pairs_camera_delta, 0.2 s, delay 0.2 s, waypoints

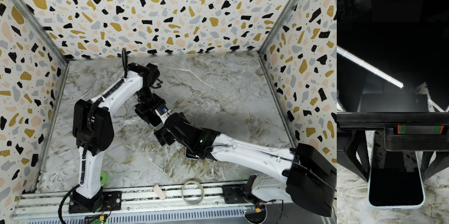R -14 52 710, -48 -22 85, 76 -59 28, 92. L -61 19 774, 25 68 69, 76 -58 29, 74. Camera 775, -1 -45 -89

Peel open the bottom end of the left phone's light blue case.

R: position x=-10 y=-9 z=+27 rotation rx=-0.2 ry=+0.2 rz=-0.2 grip=+1 | L: rotation rx=-0.1 ry=+0.1 rz=+0.2 grip=-40
